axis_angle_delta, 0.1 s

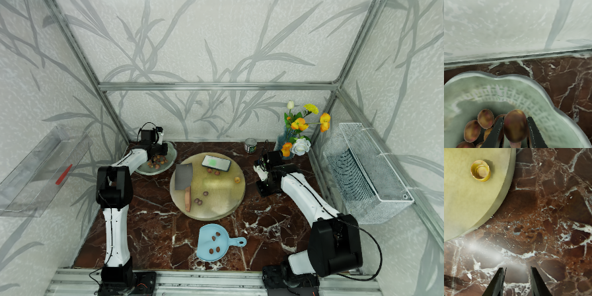R 305 -242 135, 30 12 -95, 35 -94 -1, 31. L 627 261 85, 72 -10 -68, -16 -99 -2, 24. Camera -112 -62 888, 67 -1 -75, -3 -100 -2

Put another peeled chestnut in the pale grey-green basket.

right position: 0.0 0.0 0.0; rotation: -0.02 -0.56 -0.83 0.1; gripper: 3.0
left position: 0.0 -0.2 -0.6; rotation: -0.31 0.60 -0.73 1.5; gripper: 2.0
